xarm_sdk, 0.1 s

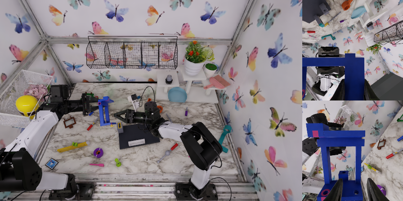R 299 86 244, 13 99 -4, 51 -10 -85, 38. L 336 166 294, 33 -90 -28, 86 16 49, 28. Camera -125 -75 881, 63 -1 -77, 0 -100 1
right.set_servo_cartesian([299.3, 85.7, 244.3, -92.6, -31.4, -6.4])
right.set_gripper_position(339)
left.set_servo_cartesian([335.8, 166.1, 293.7, 119.7, 55.3, 45.2])
left.set_gripper_position(247)

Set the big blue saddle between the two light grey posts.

right.set_servo_cartesian([303.1, 87.0, 242.1, -92.1, -31.6, -7.3])
right.set_gripper_position(343)
left.set_gripper_position(0)
